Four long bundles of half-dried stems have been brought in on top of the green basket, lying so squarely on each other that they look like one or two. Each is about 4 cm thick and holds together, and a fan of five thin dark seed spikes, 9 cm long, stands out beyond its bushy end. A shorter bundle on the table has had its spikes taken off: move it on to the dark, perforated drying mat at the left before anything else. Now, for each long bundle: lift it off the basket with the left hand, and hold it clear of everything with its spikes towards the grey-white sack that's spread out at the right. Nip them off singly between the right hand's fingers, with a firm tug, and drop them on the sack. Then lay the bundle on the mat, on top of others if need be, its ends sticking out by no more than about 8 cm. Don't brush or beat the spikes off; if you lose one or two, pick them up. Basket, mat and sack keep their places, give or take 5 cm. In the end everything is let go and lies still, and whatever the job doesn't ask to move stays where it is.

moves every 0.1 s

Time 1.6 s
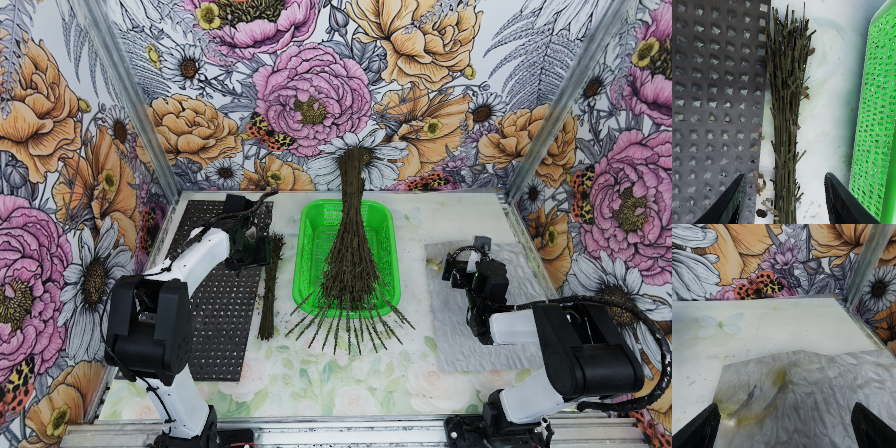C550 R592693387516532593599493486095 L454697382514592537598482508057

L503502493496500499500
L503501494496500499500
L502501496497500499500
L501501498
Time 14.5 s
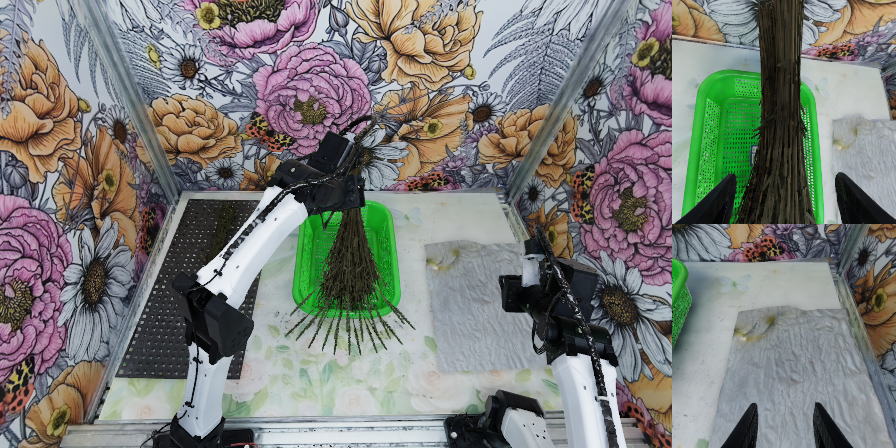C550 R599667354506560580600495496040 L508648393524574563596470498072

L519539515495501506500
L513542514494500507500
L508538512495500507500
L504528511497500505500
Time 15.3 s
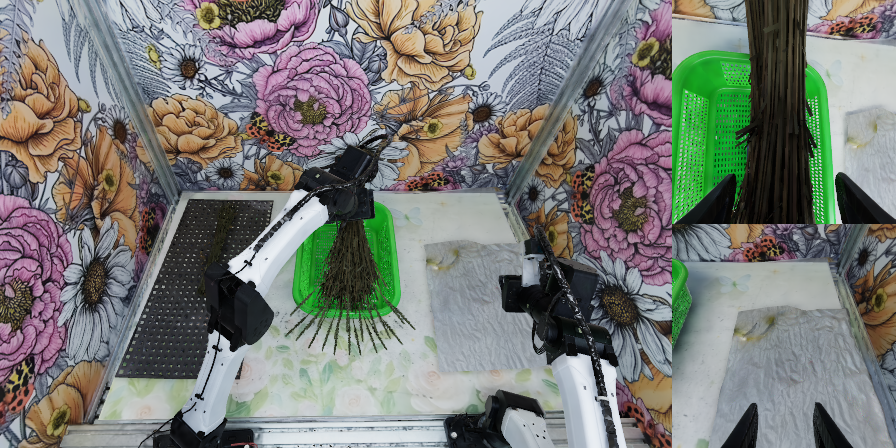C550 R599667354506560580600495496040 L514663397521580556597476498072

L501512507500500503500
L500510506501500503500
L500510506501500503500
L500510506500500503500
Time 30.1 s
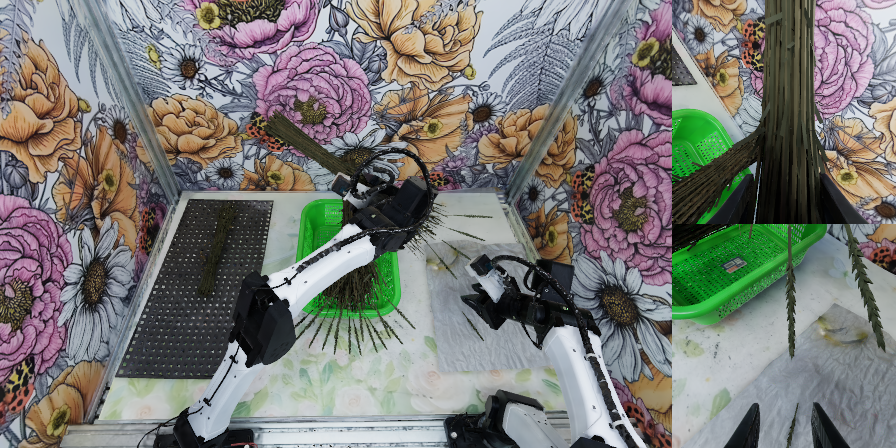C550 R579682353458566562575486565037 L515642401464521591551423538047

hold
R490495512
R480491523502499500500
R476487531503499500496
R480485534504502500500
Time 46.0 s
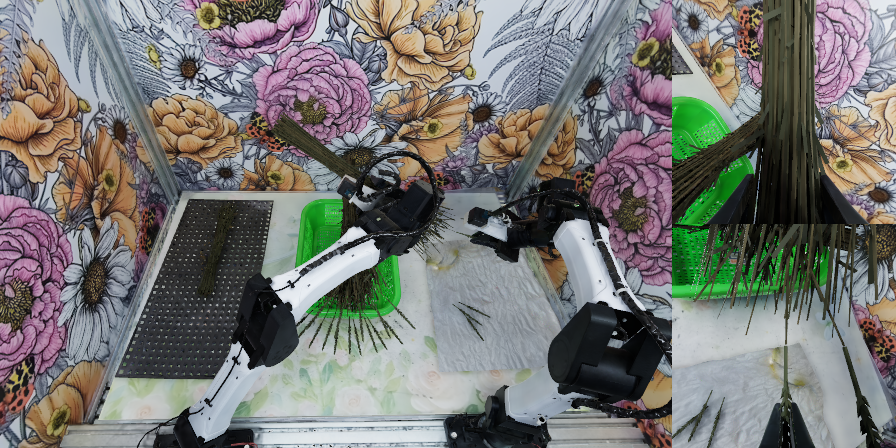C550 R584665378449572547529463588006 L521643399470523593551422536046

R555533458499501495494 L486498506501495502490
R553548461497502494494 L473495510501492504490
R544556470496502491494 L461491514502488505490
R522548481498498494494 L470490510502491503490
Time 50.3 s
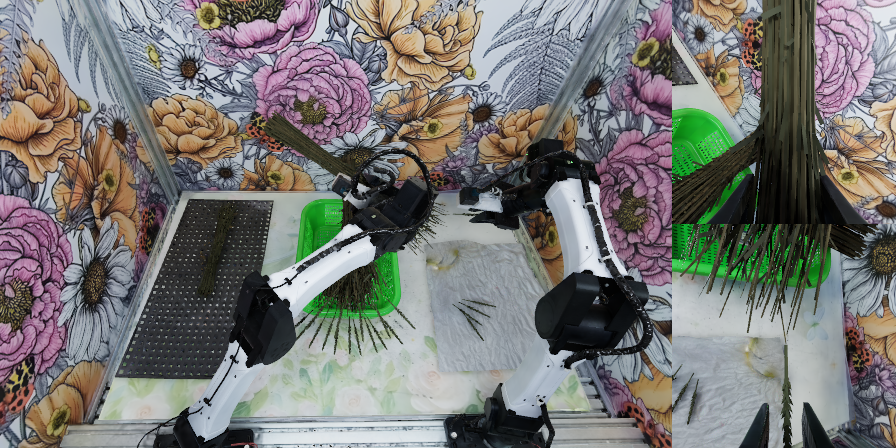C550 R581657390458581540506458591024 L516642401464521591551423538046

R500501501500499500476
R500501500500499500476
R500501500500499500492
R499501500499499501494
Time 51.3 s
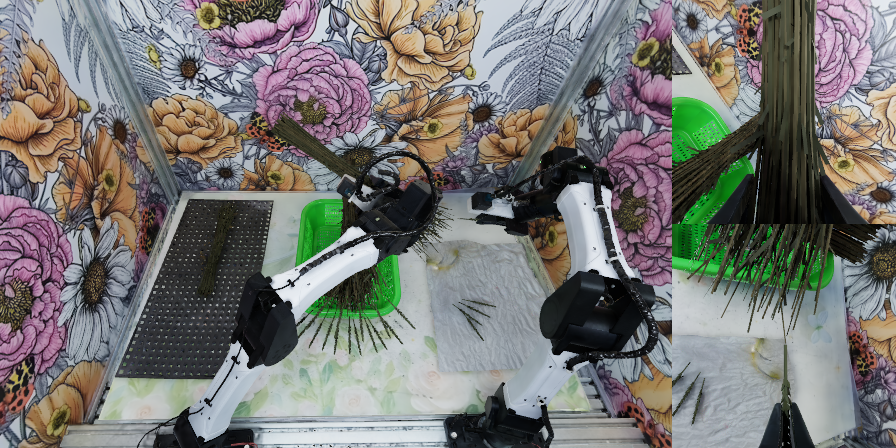C550 R586658386451578539506459591006 L521643400470523593552422536046

R562522462500504494494 L486495502501495501490
R561536465500507491494 L474492505501491503490
R554556475499511489494 L463490509502488504490
R531561487501510492494 L474490506502491501490
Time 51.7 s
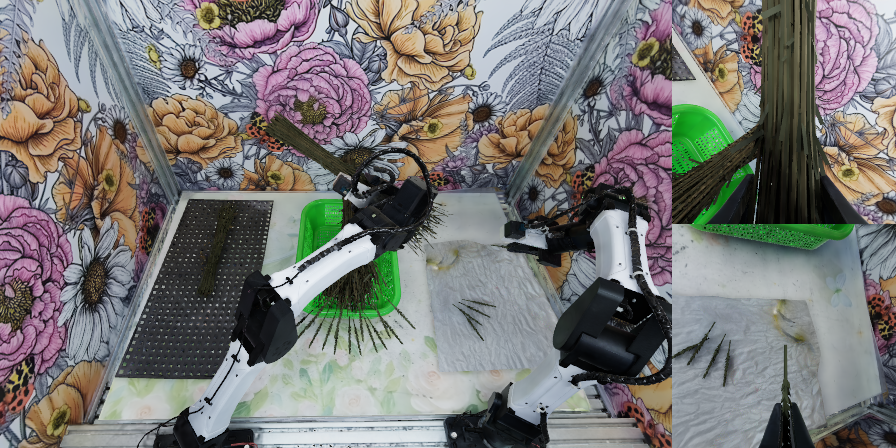C550 R604671374456580540514462591006 L514643403463522590551423539046

R514550497503508494494 L496495495
R514537503505508494494 L510496490
R514517508506507495532 L512498491500503499490
R512507507505506495532 L507498496
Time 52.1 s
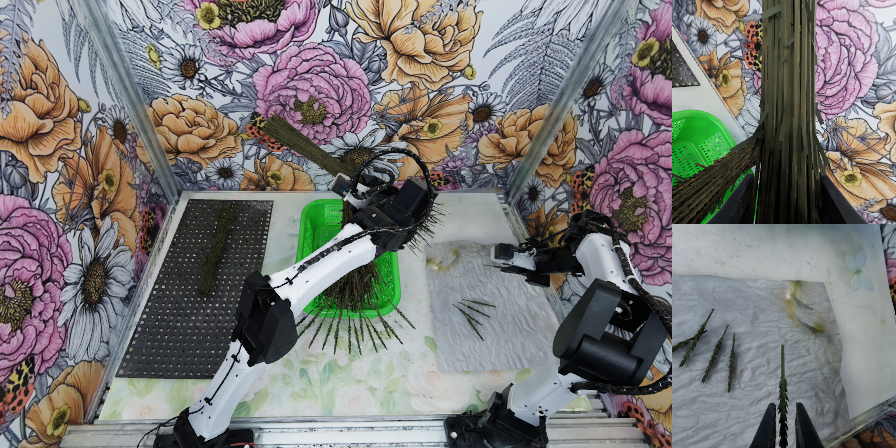C550 R605684373460581542516461591014 L515642401462521590551424539046

R504492504503504497523 L500498500
R495482501501503498500 L498498502
R483463498500503498500 L498500502
R472446498500503498500 L498500502
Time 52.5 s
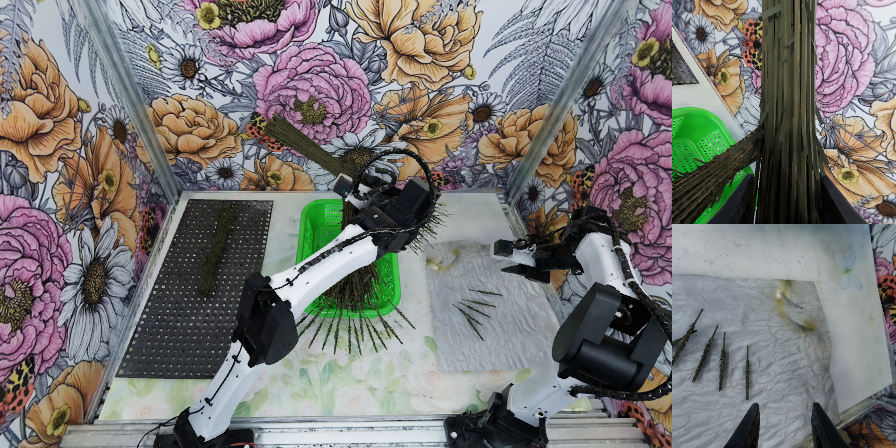C550 R605681375462581546517457589037 L516642401463521591551423539046

R468440497 L498500502
R470445493498504500500 L498500502
R483469491495505501500
R492489490494505502500
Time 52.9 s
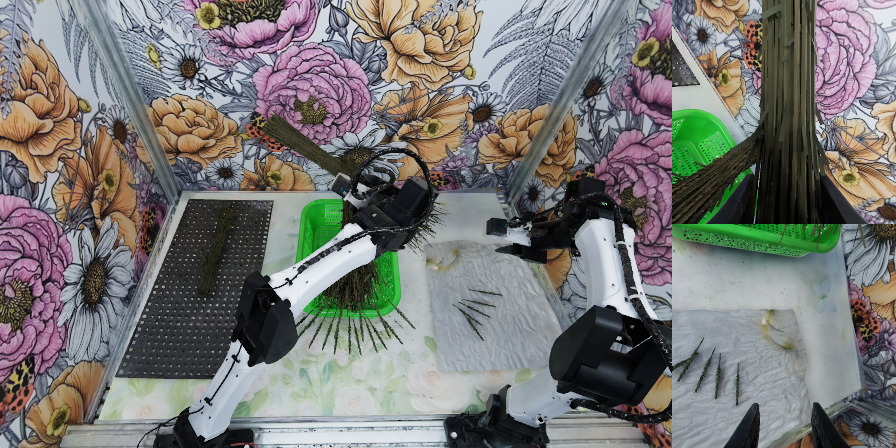C550 R595663375463579548516454587037 L515642401463521590551423539046

R499499491494504501500
R500500494496503500500
R501499496497503500500
R501498497498503499500
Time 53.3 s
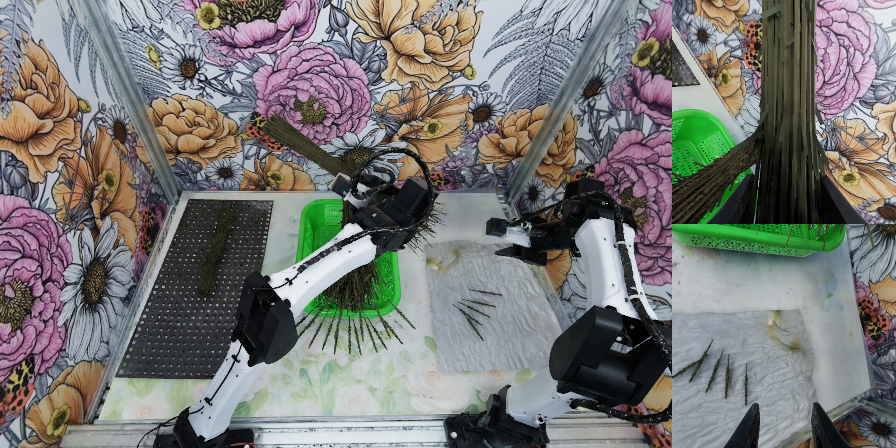C550 R595664374463581546518457589037 L515642401463521590551423539046

R501498498
R501497499
R500496500
R499496500
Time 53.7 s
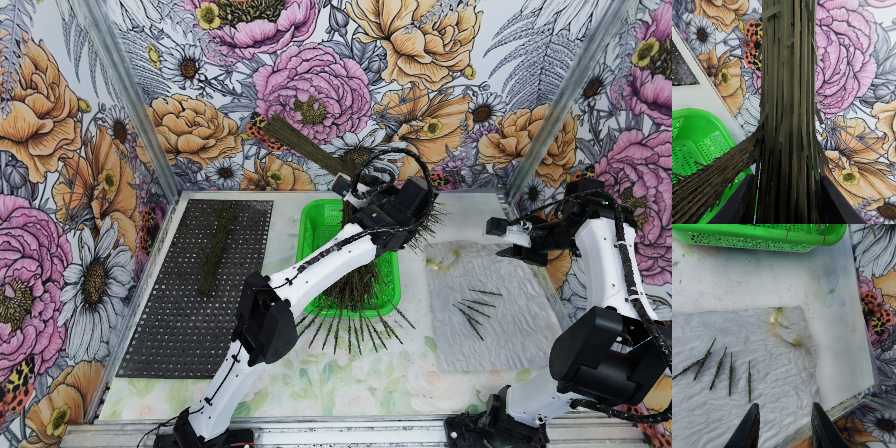C550 R595664374464582546519459589037 L515642401463521590551423539046

R499497500
R499498500
hold
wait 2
R500501500500502502500 L492491495496504500490
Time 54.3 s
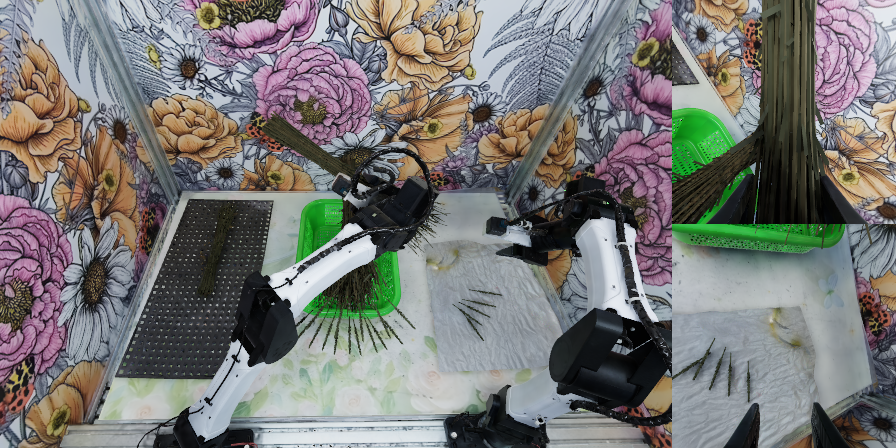C550 R595663373465581546519458589037 L516642401463522591551423539046

R500502499501504503500 L483482490492507499490
R500503498502507505500 L467471482486512499490
R501505497502510506500 L454462476483514499490
R501508497502513509500 L446469473480517500490
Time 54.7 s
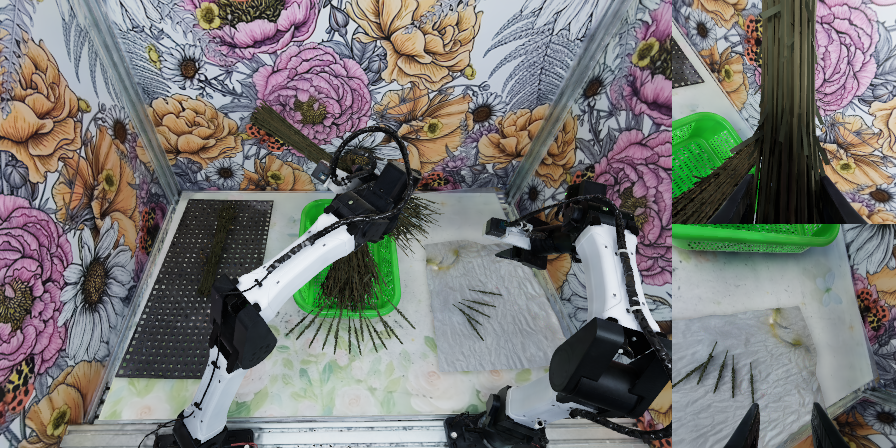C550 R595663372465580548524458587037 L509635398472531591552426541046

R502508499503515510500 L447483473478520502490
R503508499504516512500 L450508474475523506490
R503506501505517512500 L453524476474525507490
R503505502506517512500 L454539477475527508490
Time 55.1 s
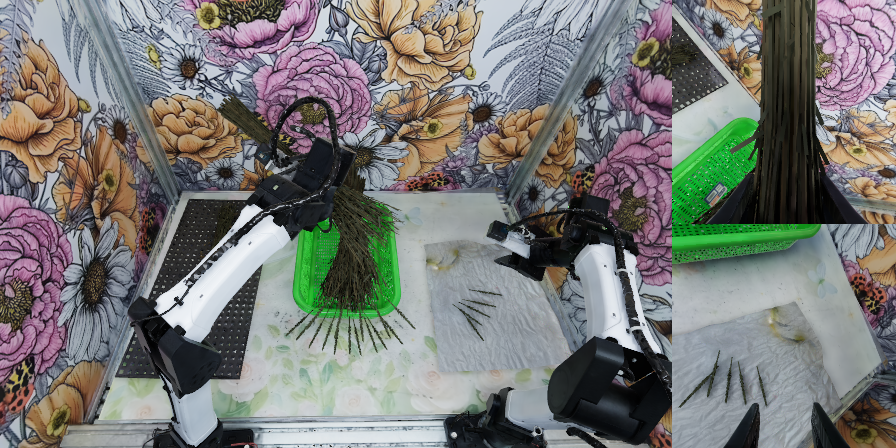C550 R595665369468577555542459581037 L485628389488550586560435546046

R503505503506517512500 L455544478478528507490
R504505503506517513500 L456546478481529506490
R504504503506518513500 L459544480484530504490
R504504503506518512500 L462542484486531503490
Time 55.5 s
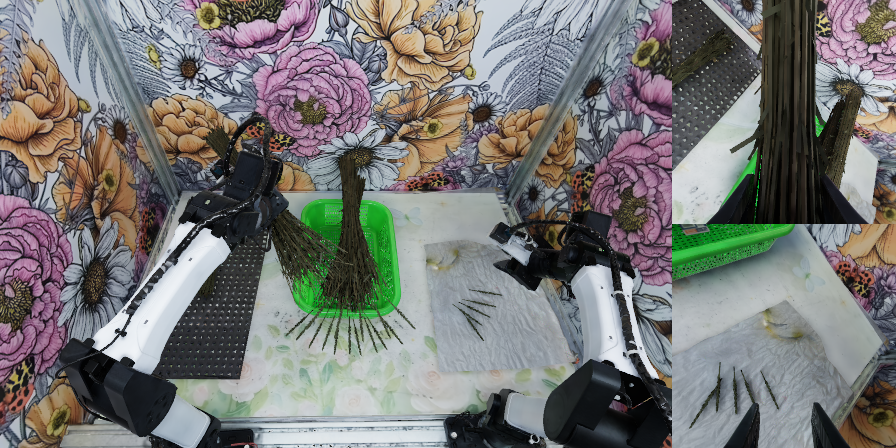C550 R596667367471572563559462571037 L463643381500568573573449547046

R504504503507517512500 L464543486487531502490
R505504503507518512500 L468546488489531503490
R506505503506518512500 L470551488490532504490
R506504503506518511500 L475556490492531506490
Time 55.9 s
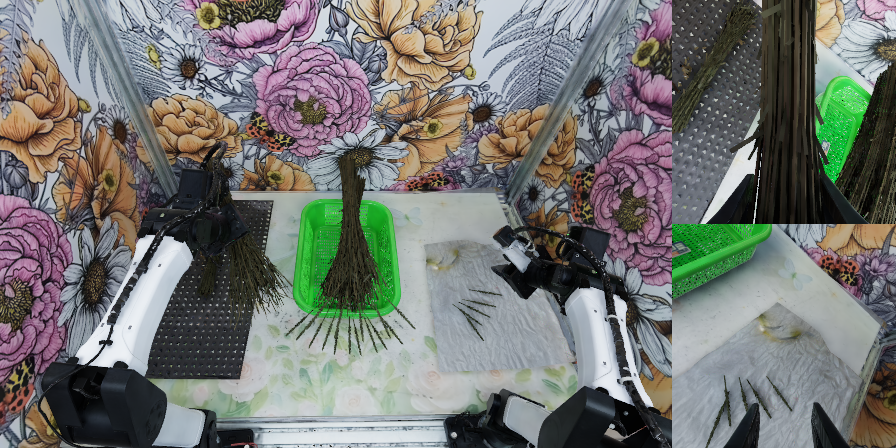C550 R596669365475566570574466558037 L446659375512579560583459538046

R508504504506518510500 L477558494495530507490
R509505503506519510500 L482561498498528508490
R510505503506519510500 L484563502500526508490
R510505503506520510500 L486562506501524509490
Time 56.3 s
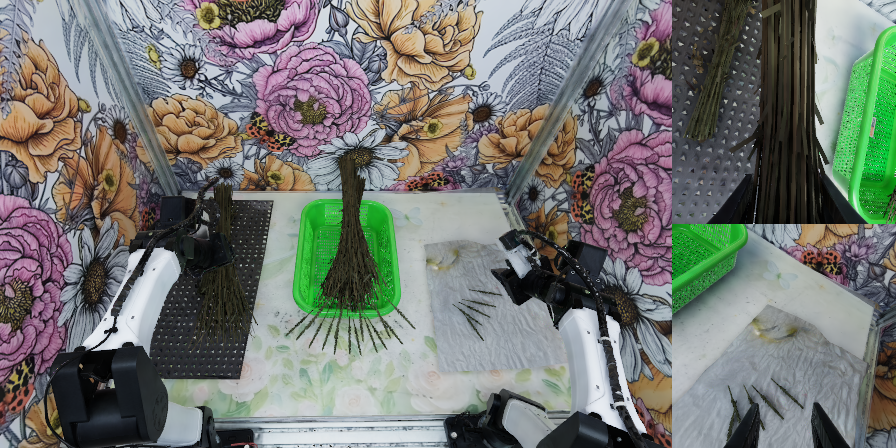C550 R597670363481562576586473543037 L437679371517584551592469521046

R510504503506520509500 L487562509501522509490
R509504503506519509500 L490557510502518507490
R509504503506519509500 L492554509502515506490
R509504503506519509500 L496549508503511504490
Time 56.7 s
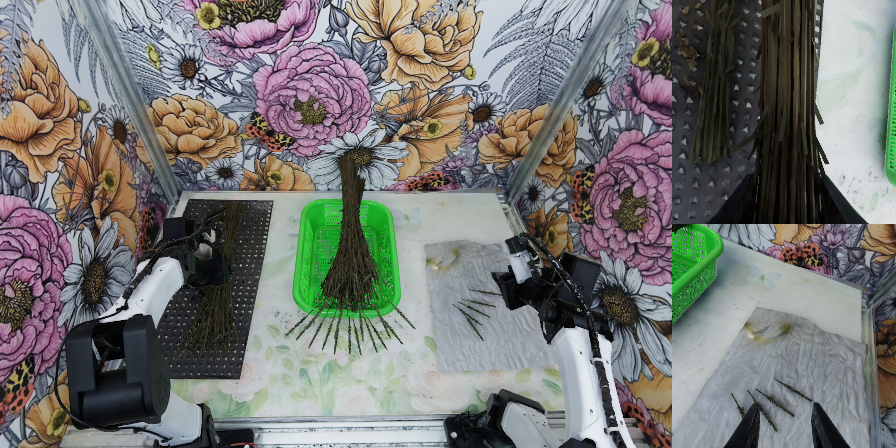C550 R598672362489559580594481527037 L433697371517587547597477508046

R509504503506519509500 L499546508503508502490
R510503503506518508500 L501541508502506500490
R510502503506518507500 L501537508502504499490
R510501504506516506500 L501531507502503498490
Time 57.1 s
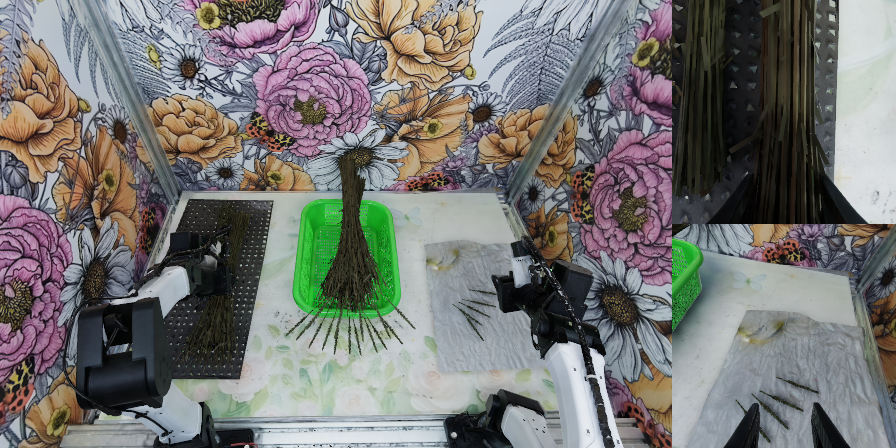C550 R599674360497556583599489511037 L432708372517586547598479503046

R509501504506514505500 L502528504501502498490
R509500505506511503500 L503522503501502498490
R508500505505509502500 L503519502500502497490
R507499506505506501500 L503515501499502497516
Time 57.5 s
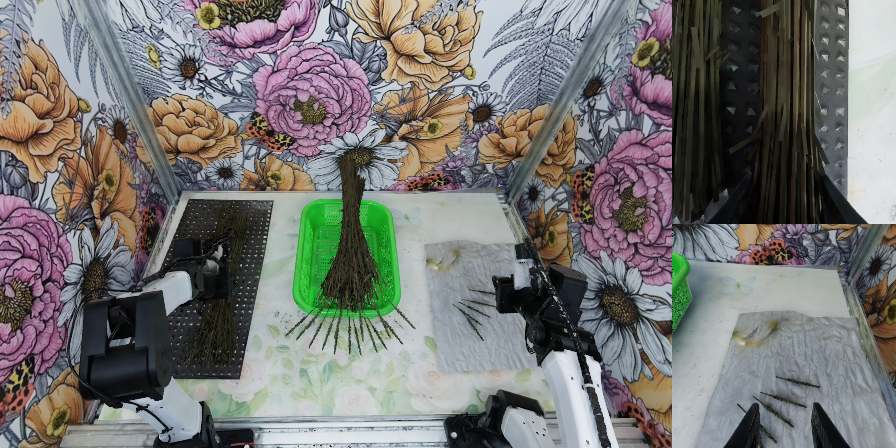C550 R600675359502555583600493502037 L432712373517585549598480502046

R507498507504504500500 L504513500499502497516
R506498507504503499500 L504512499498502497515
R505498507504502498500 L504512497497502497500
R505499506504502499500 L504513495496501497500
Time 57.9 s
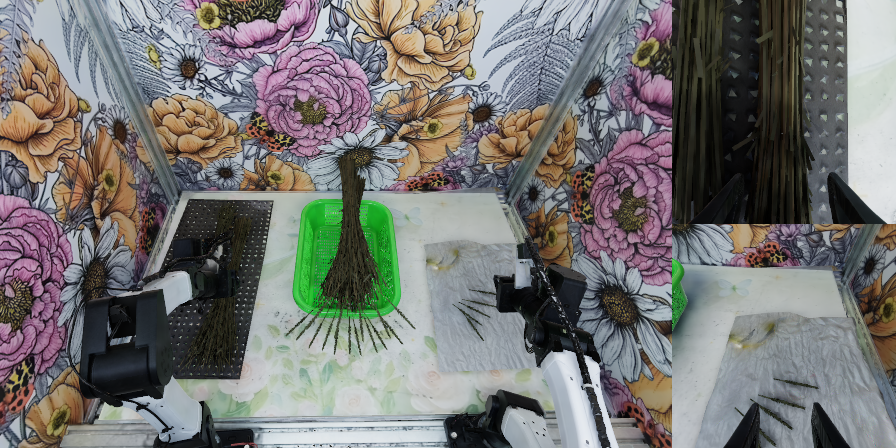C550 R601675360504554584600493499037 L432712374517585551598479502061

R503498505503501499500 L504514495496501497500
R502497504 L504512495497501498500
R501496503 L503508496498501498500
R500498501 L501504498
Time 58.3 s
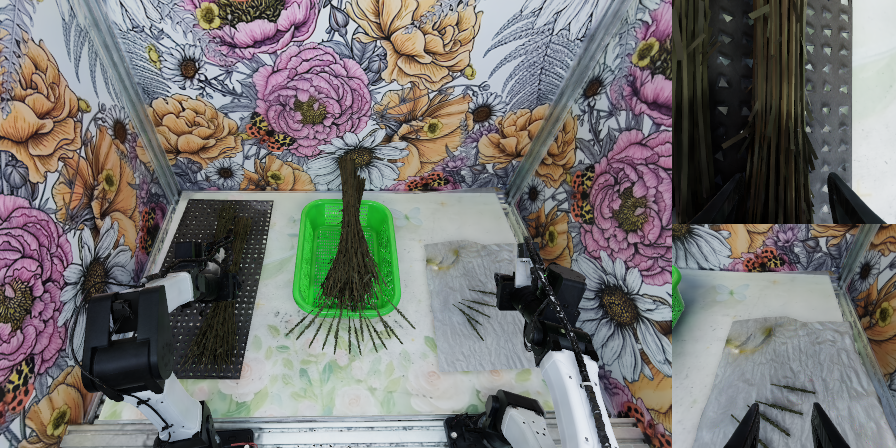C550 R601674361505552585600493498037 L433715373519586548597478501061

hold
hold
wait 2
L498487499
L496473499
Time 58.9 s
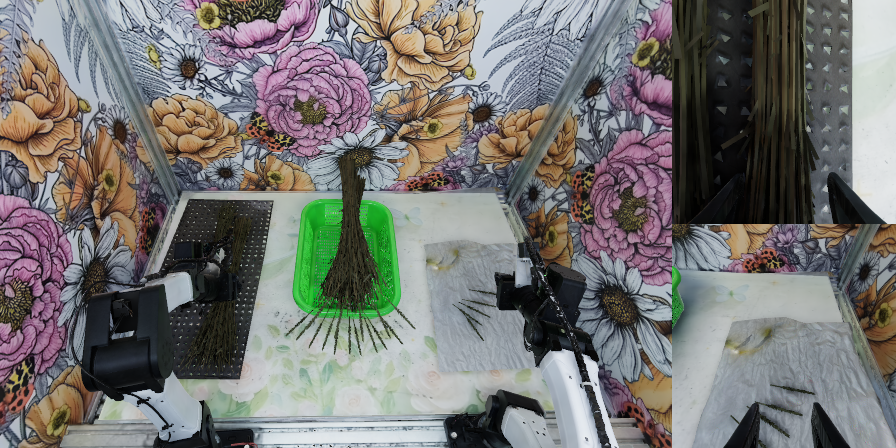C550 R601674361506552585600492498037 L433715372520586547597477501061

L499452501
L502431505
L514422508503499501500
L526427506502499500500
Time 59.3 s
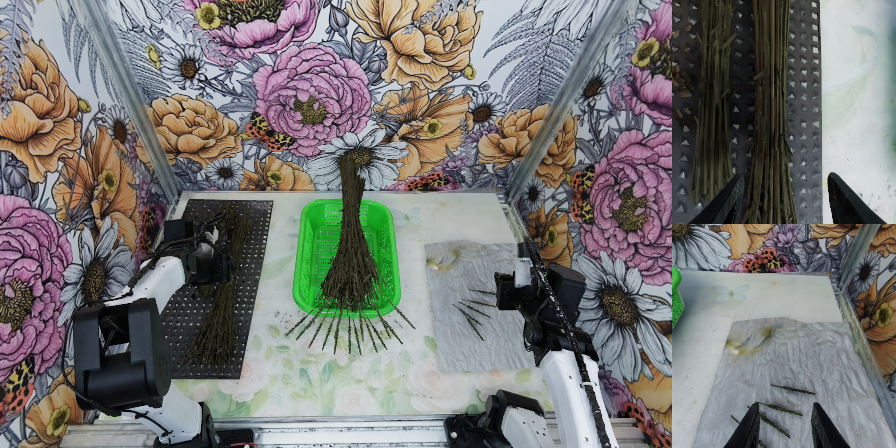C550 R601674361505552585600492498037 L433697377520583552597477499061

L536437502499498499500
L537442501497496499500
L536442502498493500506
L536441504499492500506
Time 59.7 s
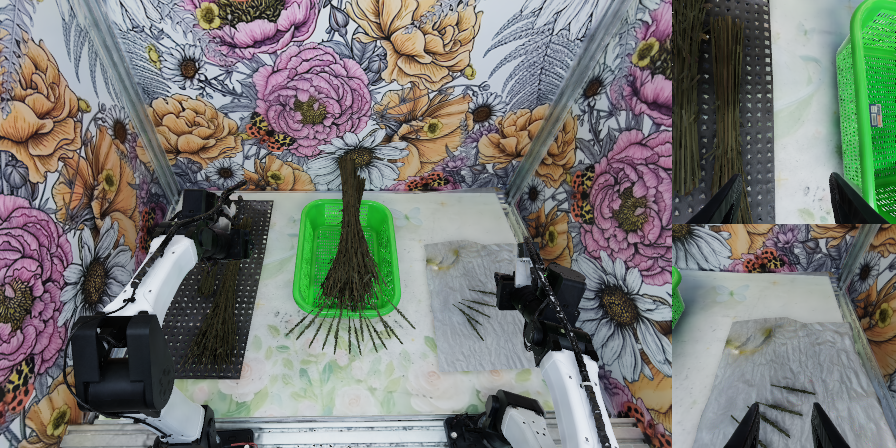C550 R601674361505552585600492498037 L448678381522582553597476496065

L540447505500492500505
L543454506499492500500
L548467507498491501500
L550474508498491501500
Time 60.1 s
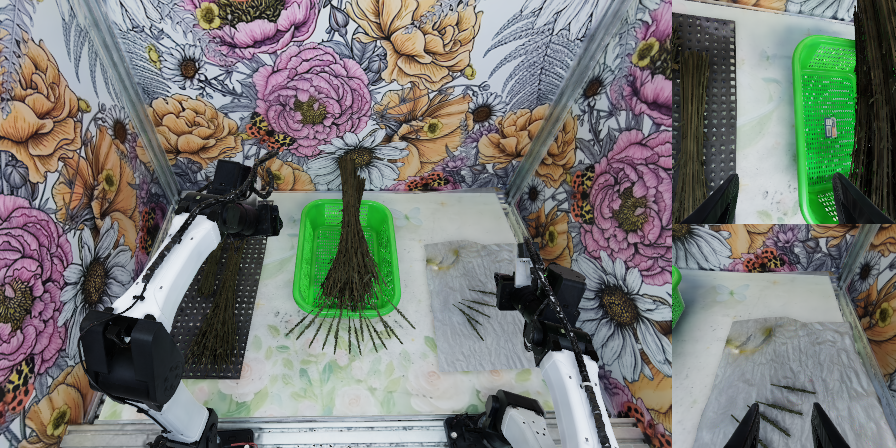C550 R601674361505552585600493498037 L466663385524580555597475496068

L552480508499490501500
L552481509500490501500
L553485510501490501506
L554488511502490501506
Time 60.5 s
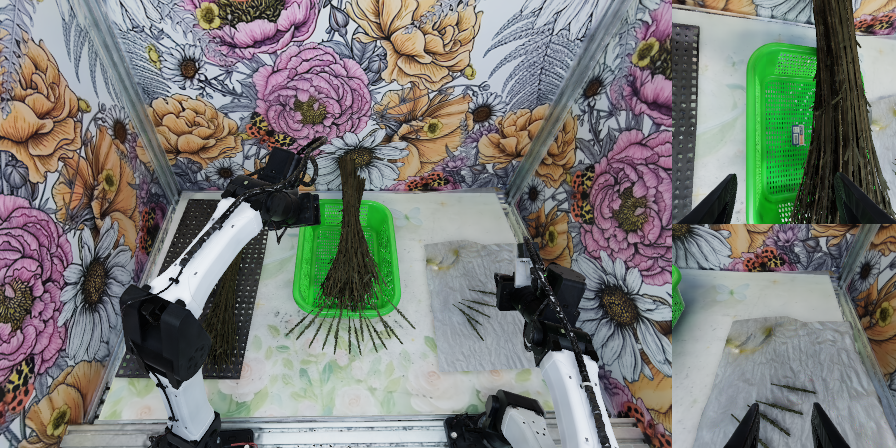C550 R601674361505552585600493498037 L487658388523580555597474497072

L552491510502490501500
L550492510503490502500
L536493508503490502500
L524493506502491502500
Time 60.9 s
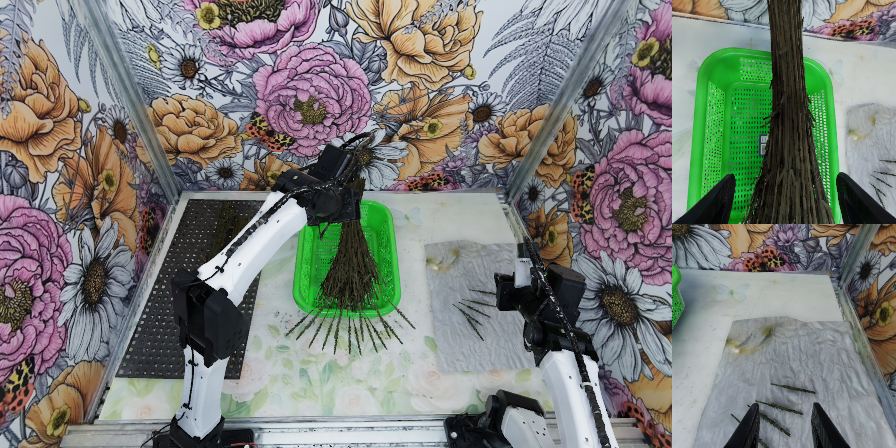C550 R601674361505552585600493498037 L507658391522579557597474498074

L506494502502491502500
L496492502502492502500
L492493499501493502500
L493493500502495502500
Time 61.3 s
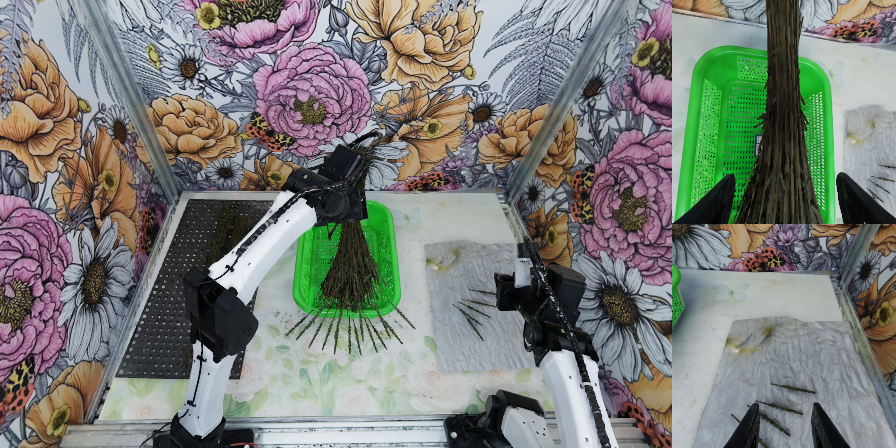C550 R601674361505552585600493498037 L509658392520580557597475502074

L494492501502496501500
L495494501502496501500
L496494500502497501500
L497494500502498501500
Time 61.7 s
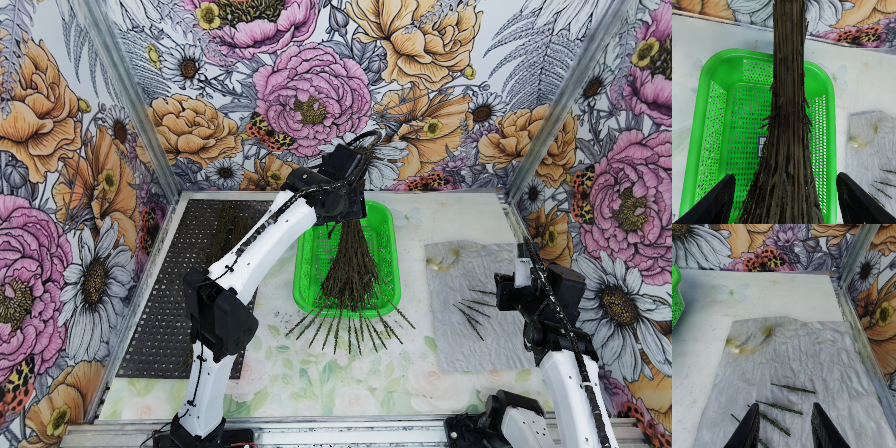C550 R601674361505552585600493498037 L508658392518579558597476504074

L498495500
L499496500
L500497499
L501498499
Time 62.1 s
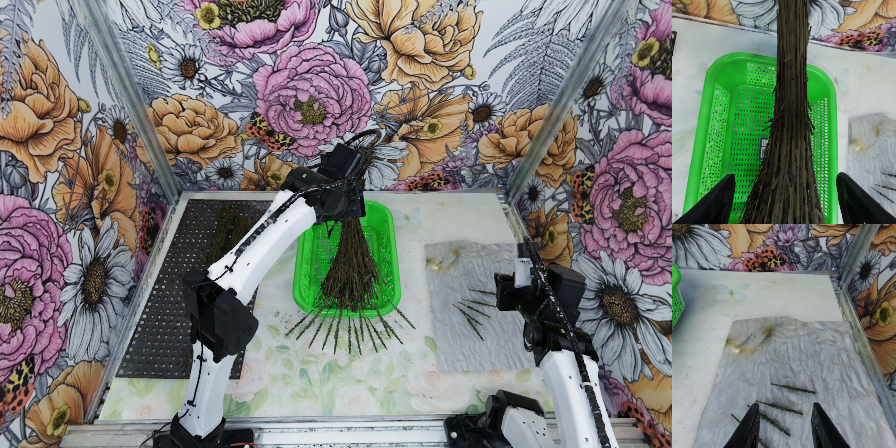C550 R601674361505552585600493498037 L507657392516579560597476505074

L501498499
L501498499
L501498499
L501498499
L501498499
L501498499
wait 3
L506509504499500500500
L512519509497500501500
L516530513496500503500
L518543515494499505500
L513550512493499506500
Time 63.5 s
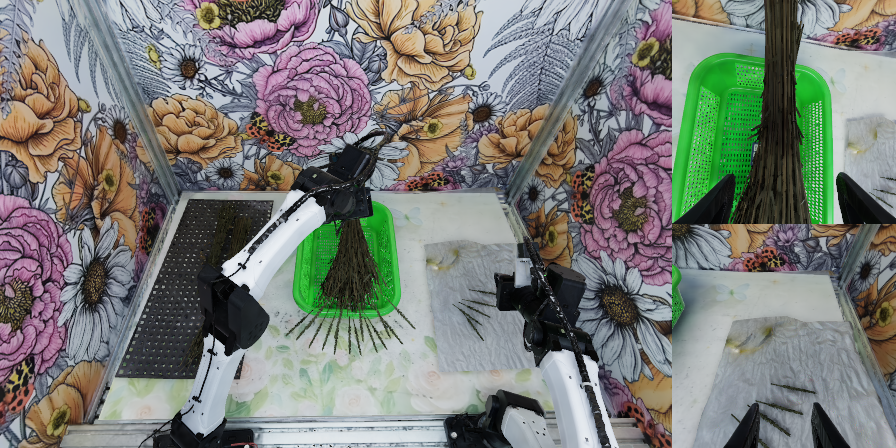C550 R601674361505552585600493498037 L512662396516580558597477504074

L508546510494499506500
L503535508496498504500
L502530508497498503500
L502529508497498503500
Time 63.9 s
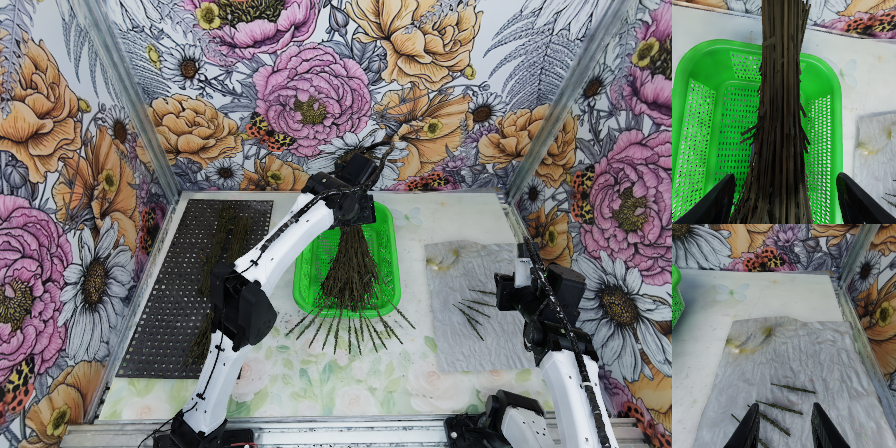C550 R601674361505552585600493498037 L513667397514582556598480505074

L502530507497499503500
L501528506497499503500
L500523505498499503500
L500519505498499503500
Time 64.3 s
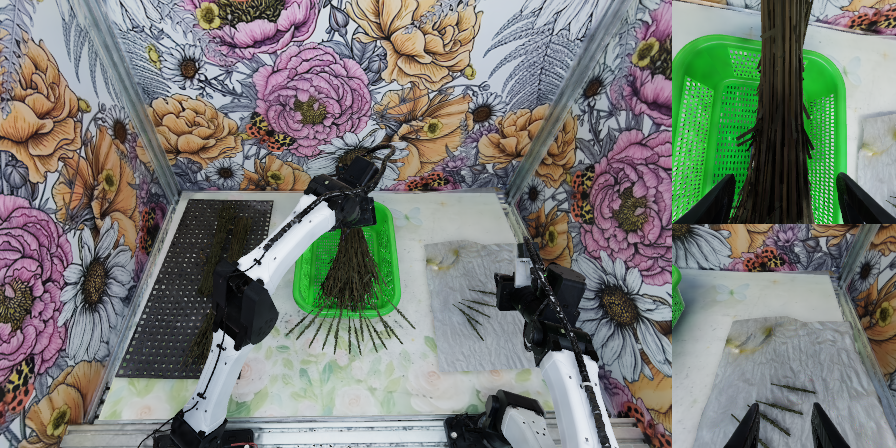C550 R601674361505552585600493498037 L514670397514582555598480505074

L500519505498499503500
L500519504498499503500
L500518504498499502500
L500514503
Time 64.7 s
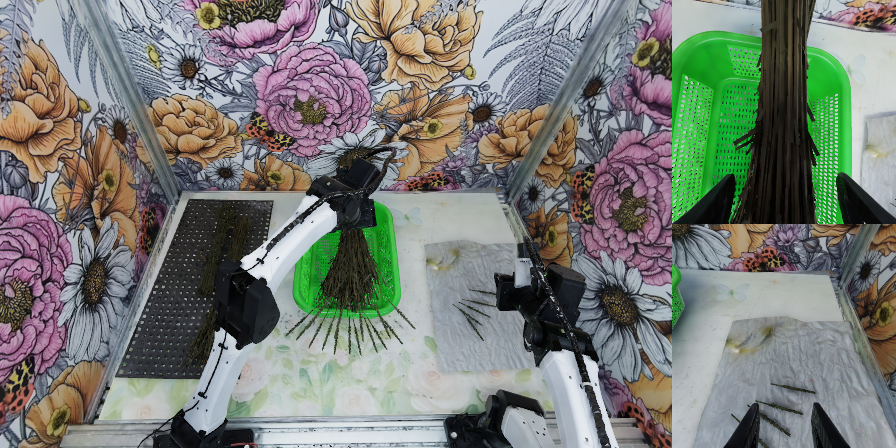C550 R601674361505552585600493498037 L514673398512583554598482506074

L499510502
L499506502
L499503501
hold
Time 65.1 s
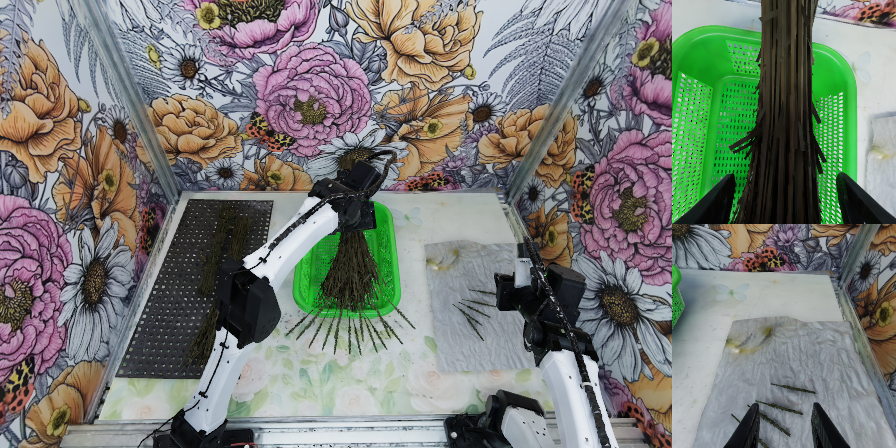C550 R601674361505552585600493498037 L514675398511584554598483506074

hold
hold
hold
L500499500500500500460
L500499500500500500460
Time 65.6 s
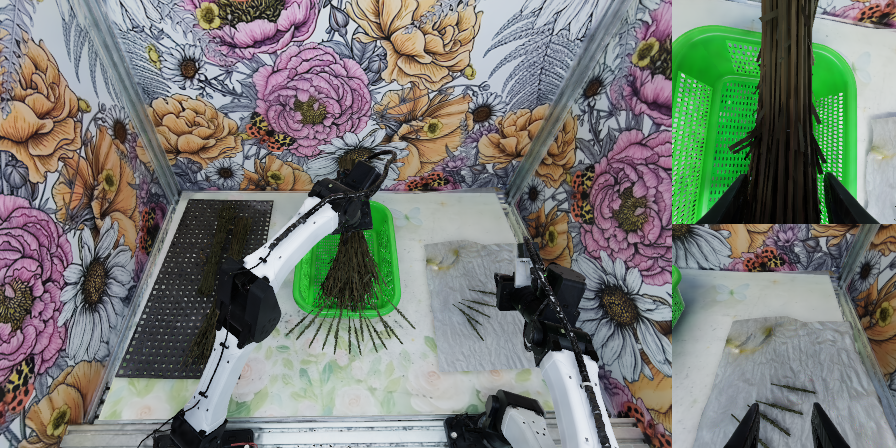C550 R601674361505552585600493498037 L514675398511584554598482507052

L500500500500500500460
L500500500500500500460
L500500500500500500460
L500499500500500500460
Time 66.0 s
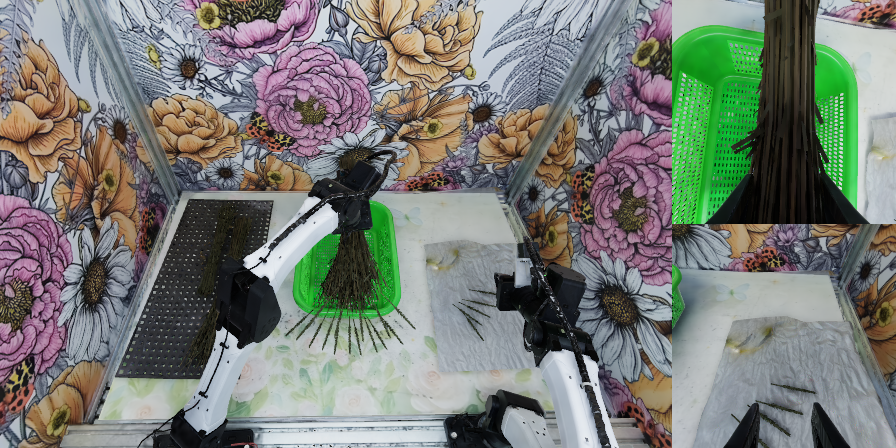C550 R601674361505552585600493498037 L514675398511584554598482507047

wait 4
L496489494
L493479489500499499490
L488468481500493497490
L483458474501487495490
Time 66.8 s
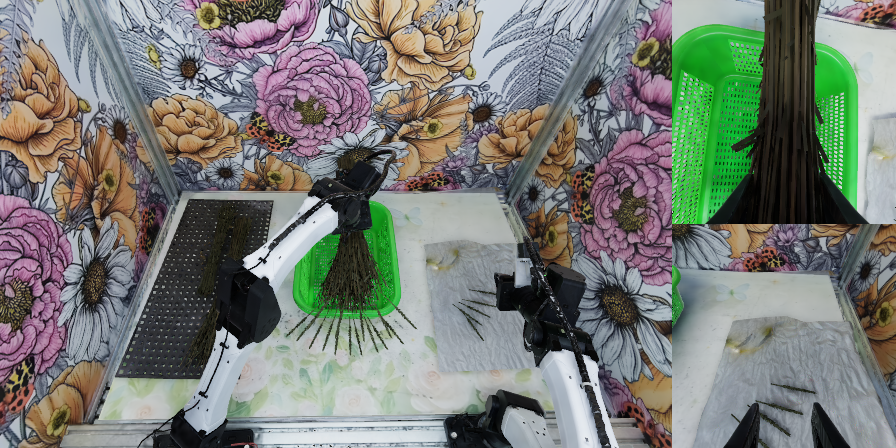C550 R601674361505552585600493498037 L513675397510584553598483510047

L480449473504481492490
L481442475507477490490
L484442483511475489490
L486448490513475488490
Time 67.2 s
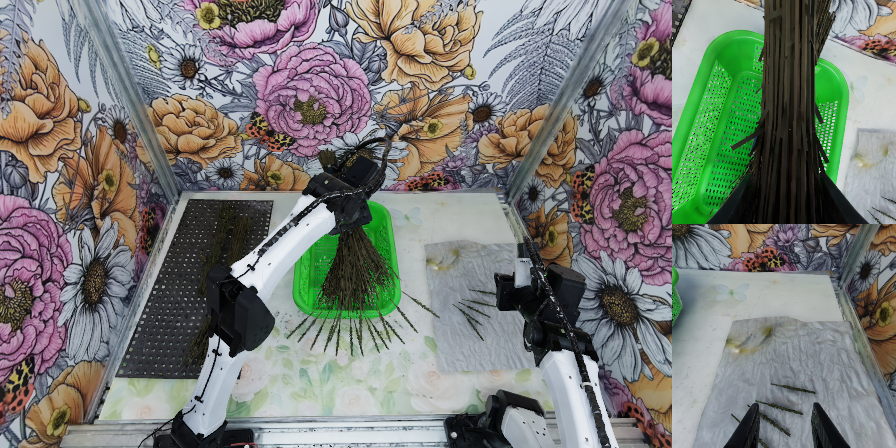C550 R601674361505552585600493498037 L510664392504581558593475528047

L488452497515475488490
L489451501517475487490
L491450505519475486490
L493449508521476486490
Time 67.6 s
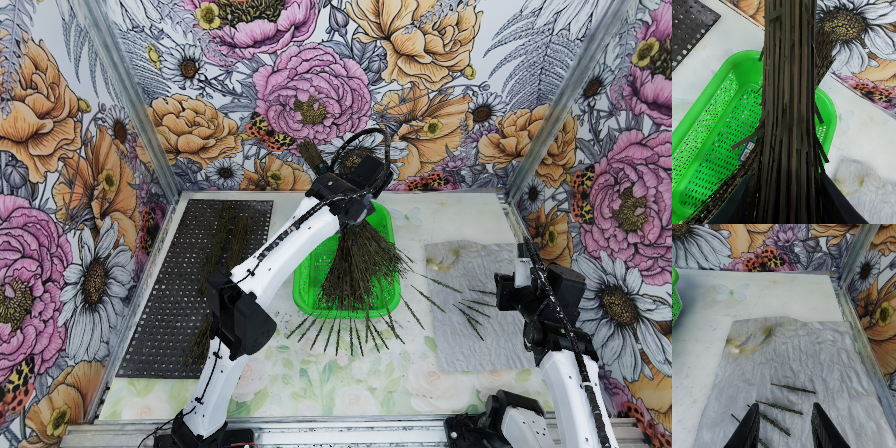C550 R601674361505552585600493498037 L509658393497575566584466542047

L496456512522476487490
L498464516523476488490
L501477520523476490490
L503490522522477491490
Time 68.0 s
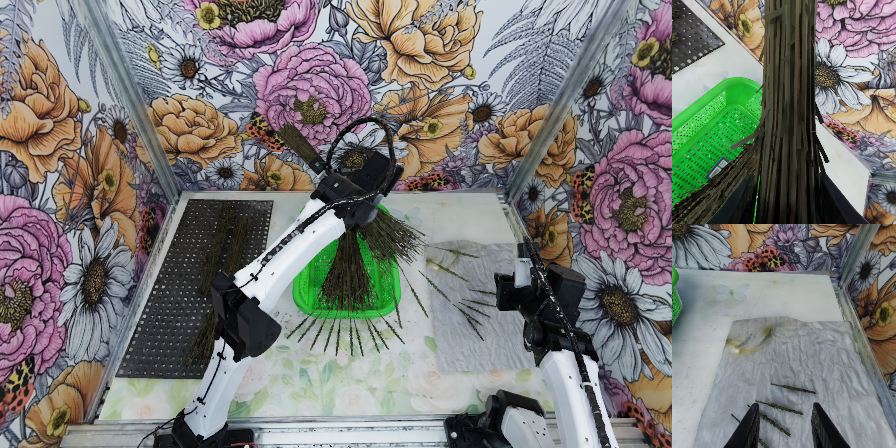C550 R601674361505552585600493498037 L509648397487560579568448551047

L503497523523477493490
L502499522524477493490
R488500499500495500500 L501501520525478495490
R475500497500490500500 L500504519525479496490
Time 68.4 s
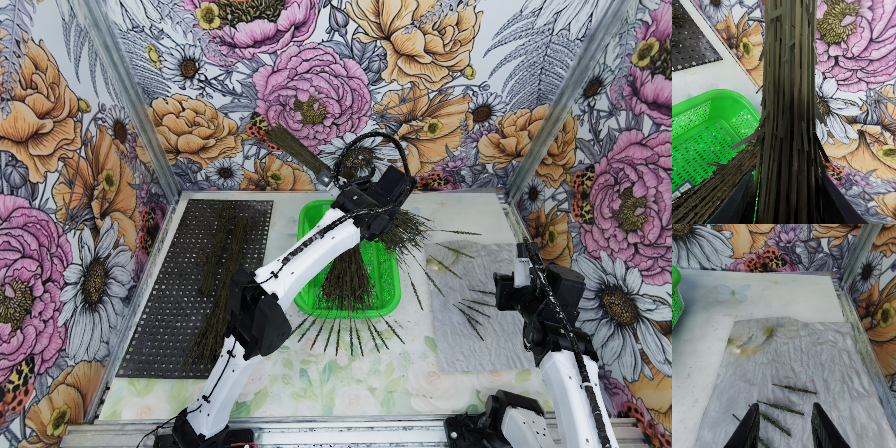C550 R599674361503552585600492501037 L511652403473546585556436552047

R457500495500483500500 L499502514522482497490
R445503492499478500500 L498498511519485497490
R440506490498476500500 L497492506514489497490
R439509490497475500500 L496489502510493497490
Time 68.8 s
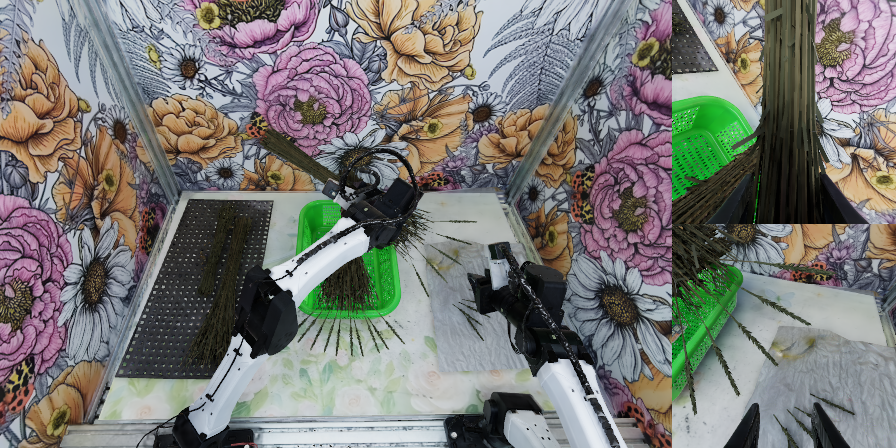C550 R581672360483549585597492524037 L511655407464534587549428549047

R442510490496476500500 L497490500506495498490
R444511490496477500500 L497491499505497499490
R456509492497482500500 L498493498503498500490
R466507495498486500500 L498493498503498500490
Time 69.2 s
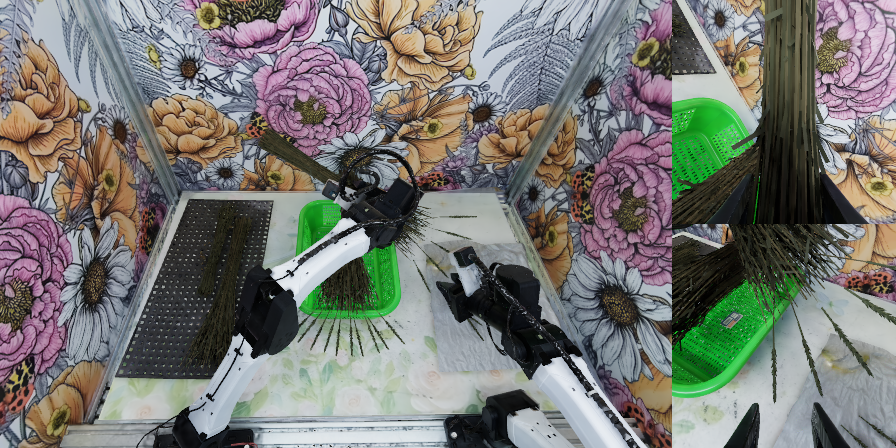C550 R563674356463552577588492547037 L510654407462532587547426548047

R482502499500493500500 L498493498
R491499501501497501500 L498494498
R497496503 L499495498
R499497503 L499496499
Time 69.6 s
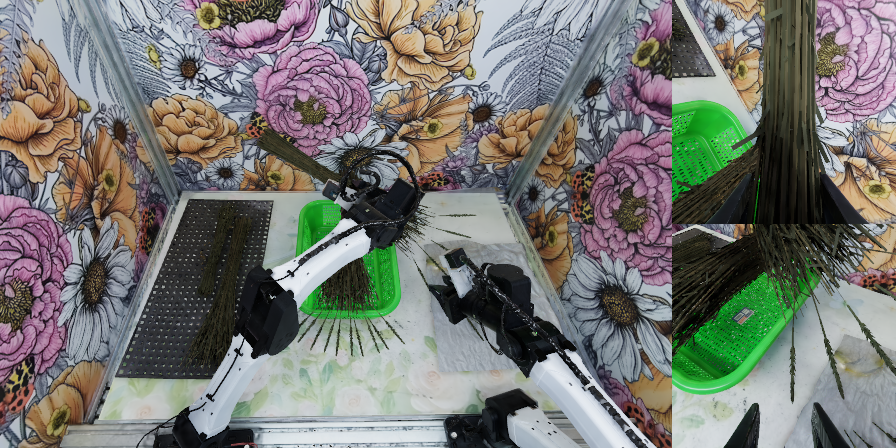C550 R560675356460553574586493551037 L510653407461530587547425547046

R499497503 L499497499
R499498503 L499497499
R499498502 L499497499
L499497499
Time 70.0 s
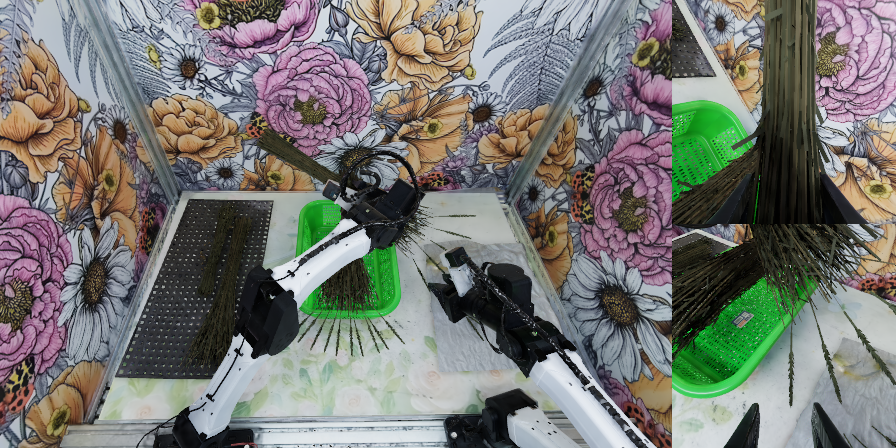C550 R560674357460552575586492551037 L510654407461530587547425547046

L499496499
L499496499
L499495499
L499495499
L499495499
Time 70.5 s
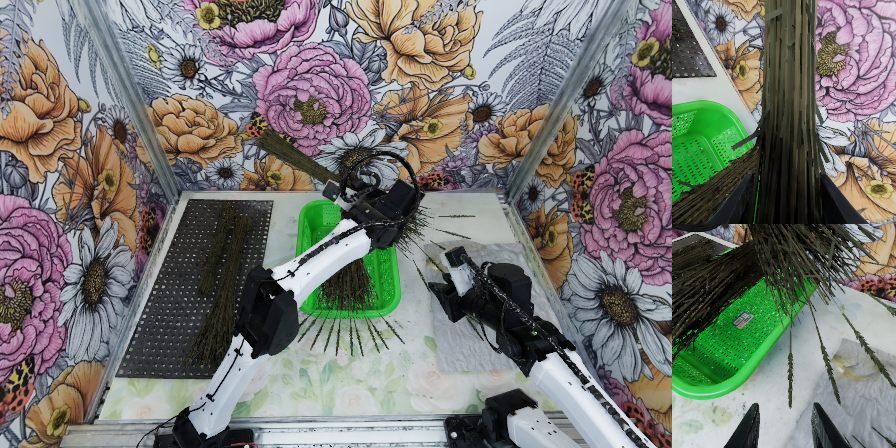C550 R560674357460552575586493551037 L510654407461530587547425547046

L499495499
L500497500
hold
hold
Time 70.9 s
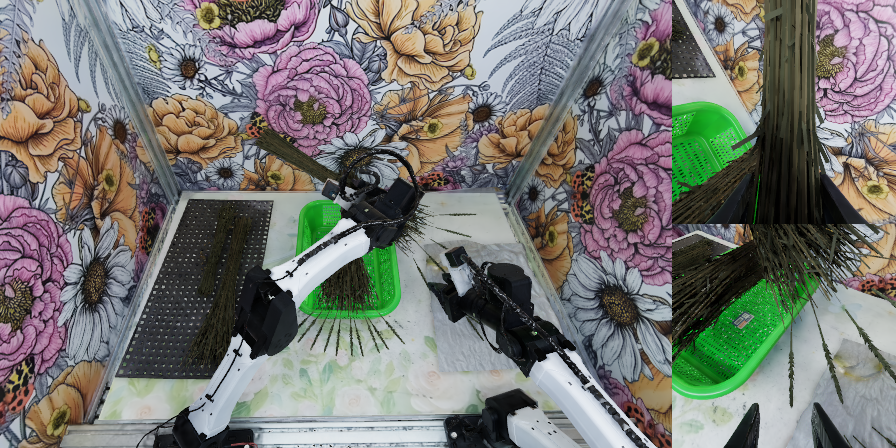C550 R560674357459552575586493551037 L510652407461530587547425547046

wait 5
R500513509497498501500
R499525519495496503500
R496530524496496503500
R491532524497495503500
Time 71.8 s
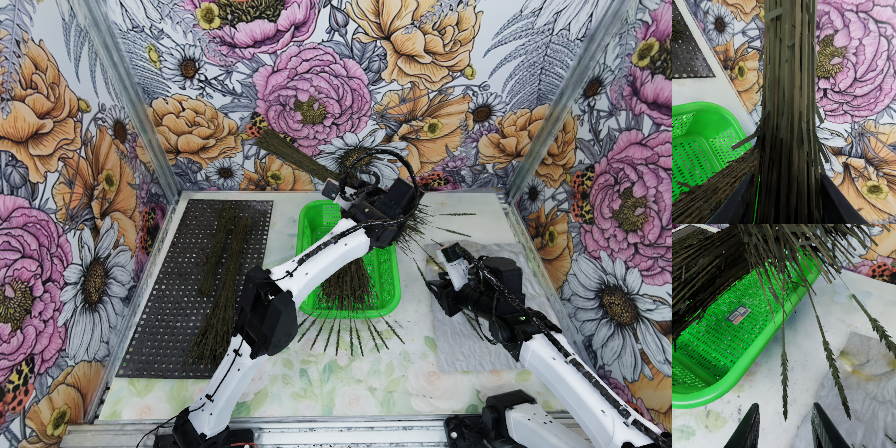C550 R560683362458557570585499552037 L510652407461530587546425547046

R487521519501495502494
R486508519506497502494
R488505515506498501494 L500502500
R491506511504498500500 L500503500
